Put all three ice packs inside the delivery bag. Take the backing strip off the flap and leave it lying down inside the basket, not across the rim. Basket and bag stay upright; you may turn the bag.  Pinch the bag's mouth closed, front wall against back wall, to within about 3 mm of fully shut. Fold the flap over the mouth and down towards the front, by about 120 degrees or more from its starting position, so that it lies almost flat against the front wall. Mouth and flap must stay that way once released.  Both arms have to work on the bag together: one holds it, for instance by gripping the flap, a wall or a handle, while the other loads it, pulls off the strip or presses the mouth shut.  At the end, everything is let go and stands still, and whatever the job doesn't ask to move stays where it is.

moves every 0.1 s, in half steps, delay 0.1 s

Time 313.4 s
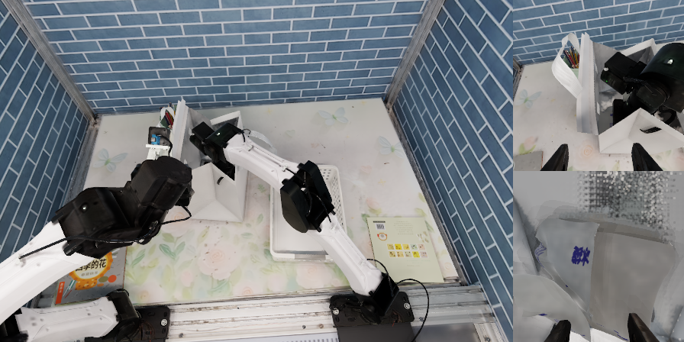C556 R467704367479598499598521493046 L456633339498549587600509497053

R496486502
R496486502
R496488500
R500492498
R500494496
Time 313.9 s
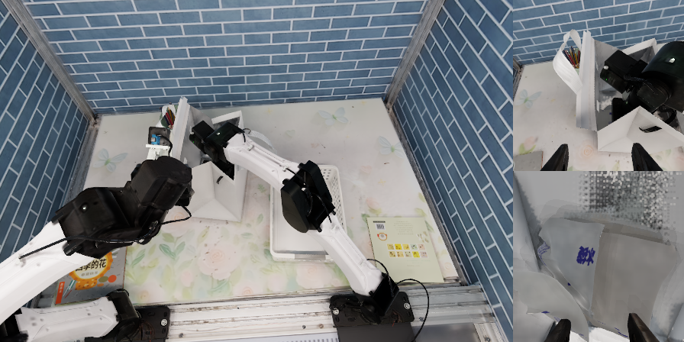C556 R467703368477597501597523493046 L456633339498549587600509497053

R502496494
R502498494
R504500494
R512506493496502494500
R517510489496502490500
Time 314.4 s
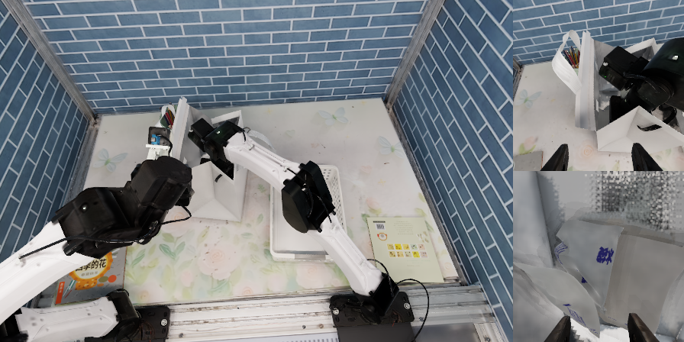C556 R464701368474596502596526494046 L456633339498549587600509497053

R517510489496500490500
R516510491496500492500
R518502491496502492500
R518494491496502492500
R512486497498502496500
R506478504502502500500
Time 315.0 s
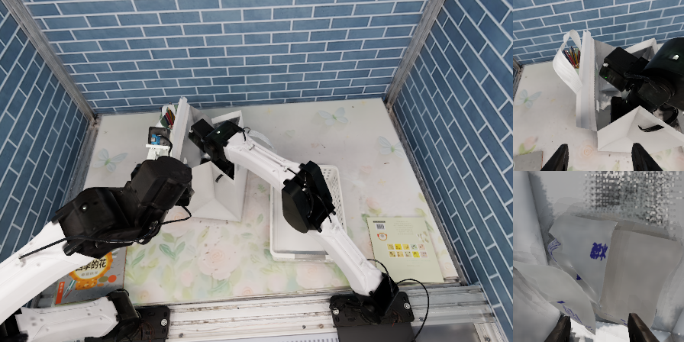C556 R466701367476597500597524493046 L456633339498549587600509497053

R500480508
R500486506
R488492505502502504500
R476498507504502508500
R470502507504500510500
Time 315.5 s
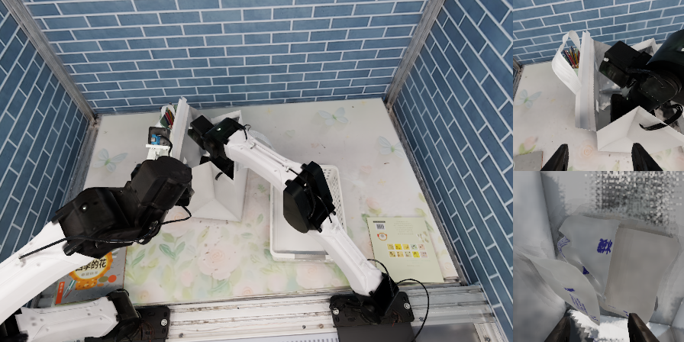C556 R465698368474597502596526493046 L456633339498549587600509497053

R468510504502500510500
R470514505502498510500
R472518503502498508500
R476520503502498506500
R482520503
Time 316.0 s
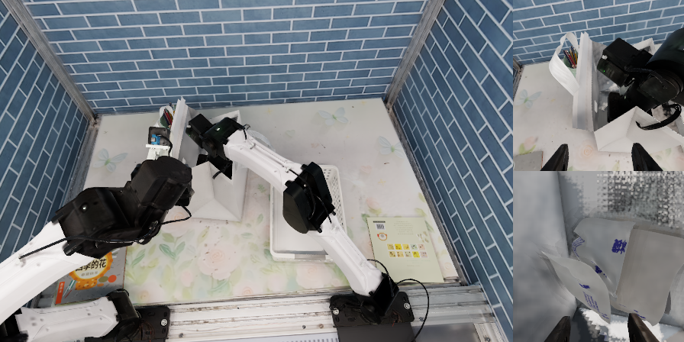C556 R462696368470595503595530492046 L456633339498549587600509497053

R478528507502496506500
R473532511504494508500
R475532511504494506500
R480538509504494504500
R482542507502494504500
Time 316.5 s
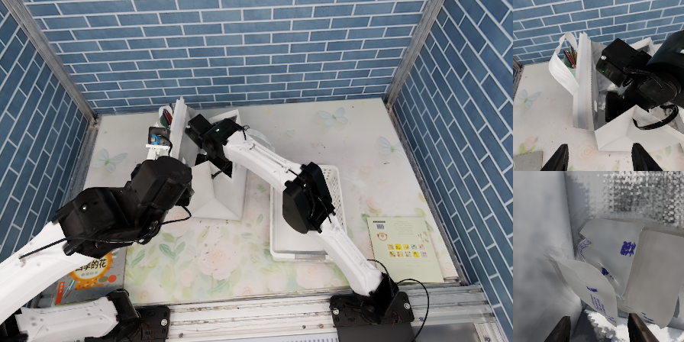C556 R461697369468595504594532493046 L456633339498549587600509497053

R484546505502494502500
R488544503
R492542500500496500500
R494542498
R494532498498496500500
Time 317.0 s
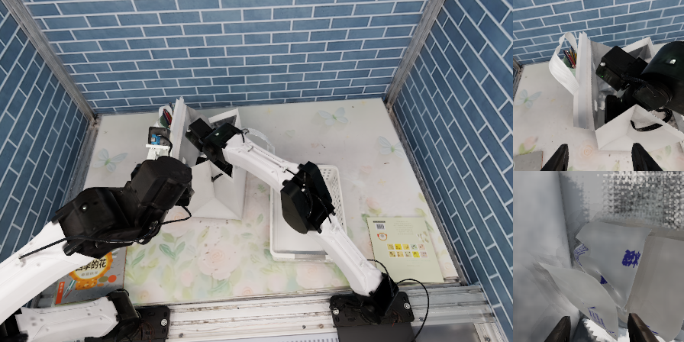C556 R460701369468595504594532493046 L456633339498549587600509497053

R492522500
R492516502
R492516502
R492516502
R492516502
R492516502
R494516502
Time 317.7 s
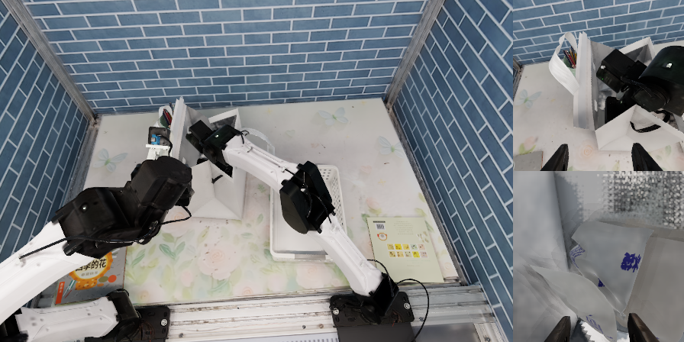C556 R460702369468595504594532494046 L456633339498549587600509497053

R498516500
R500518500
R500518498
R502518498
R502516496
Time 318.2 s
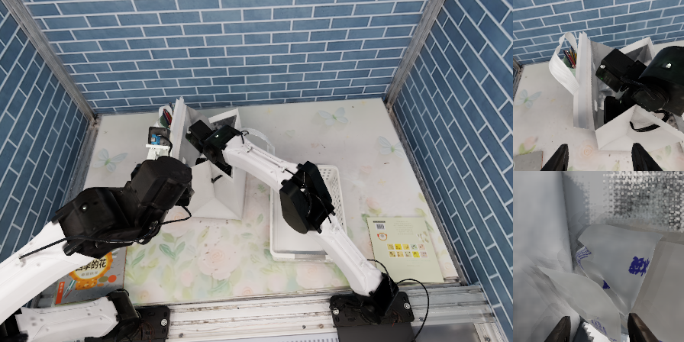C556 R459703369466594504594534495046 L456633339498549587600509497053

R502512496
R502506498
R502506498
R502506498
R502506498
R502506498
R502506498
R502504498
R502504498
R502504498
R502504498
R502504498
R502504498
R498510502500500500500
R494514504502500500500
R494514506
R496520504
R496526502
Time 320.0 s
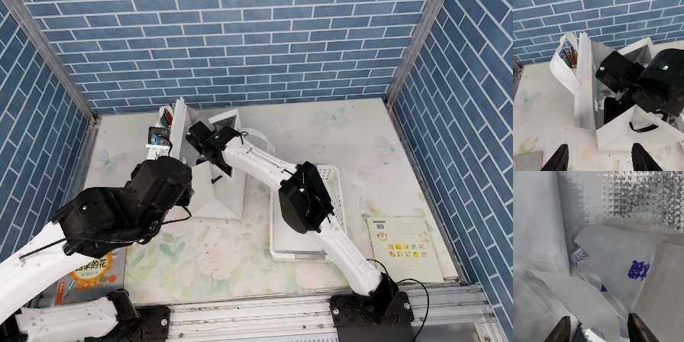C556 R459704369467594504594533495046 L456633339498549587600509497053

R500532500498500498500
R500532500
R500532498
R500532500
R502532500
R500530500500500496495
R502532500500500496495
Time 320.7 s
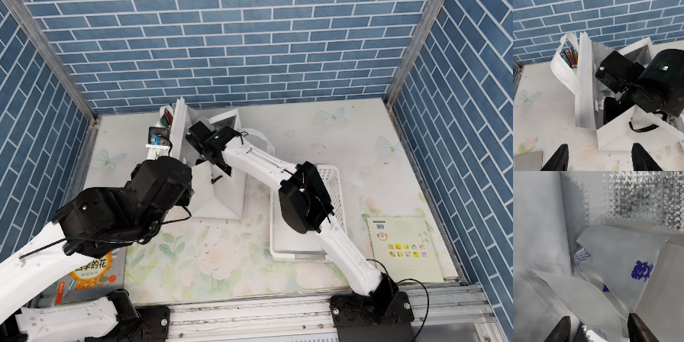C556 R459704369466594504594534495046 L456633339498549587600509497053

R502530500498500496491
R500530498498500498491
R502530498498500496491
R502530498498500496491
R502530496496500496491
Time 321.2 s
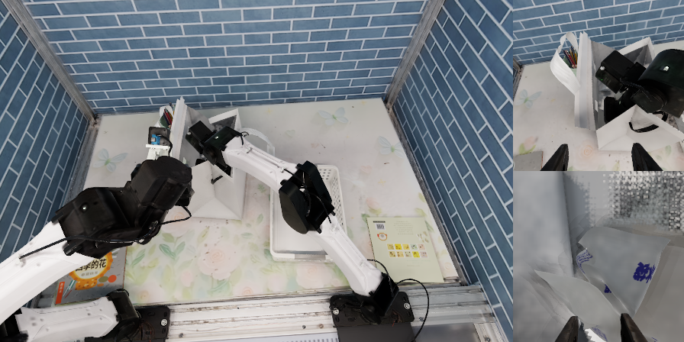C556 R459703370466594505594535496032 L456633339498549587600509497053

R502528496496500496491
R502528496496500496491
R500526496496500496491
R500526496496500498491
R500526496496500498491
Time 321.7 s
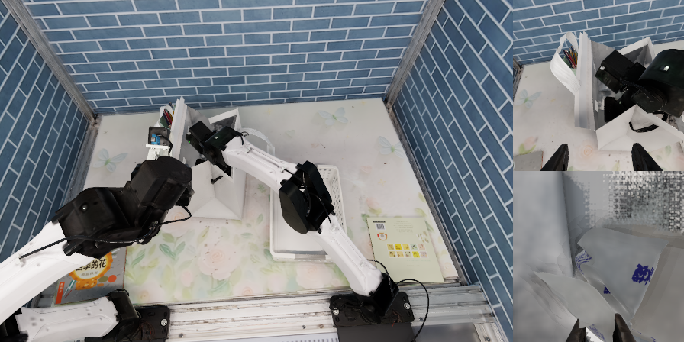C556 R459703370466594505594534496020 L456633339498549587600509497053

R498522498498500498491
R500518496498500498492
R502518496498500498493
R502512494498500500494
R502510494498500500494
